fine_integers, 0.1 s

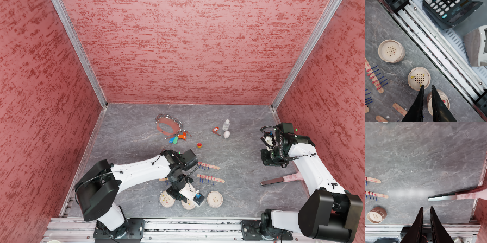R 255 -336 136, 21 0 -98, 0 -100 0, 13. L 100 30 95, -34 -32 -89, -75 65 6, 13. Camera -124 56 882, 63 -1 -77, 1 -100 1
25509,-33572,13586,-31220,42,-3268,1285,9956,3050,9471,11279,-24270,2037,1311

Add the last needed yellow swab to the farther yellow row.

25510,-33562,13592,-31219,40,-3272,1374,9744,1576,9099,10047,-24407,2827,1404
